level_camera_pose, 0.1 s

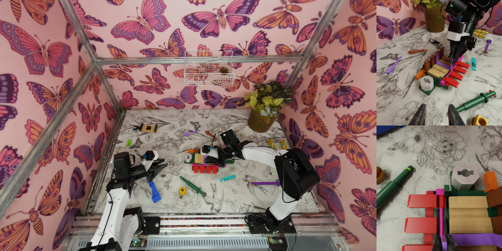R 88 807 407, -73 68 2, 3 0 100, 4. L -127 701 344, 83 27 48, 50 0 -86, 28. Camera 885, -1 78 63, 100 2 0
R522702352427568502503500600004 L468675336583527548550500414028

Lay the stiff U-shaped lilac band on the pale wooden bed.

R522702353427568505506499600000 L468675336583527548550500414027
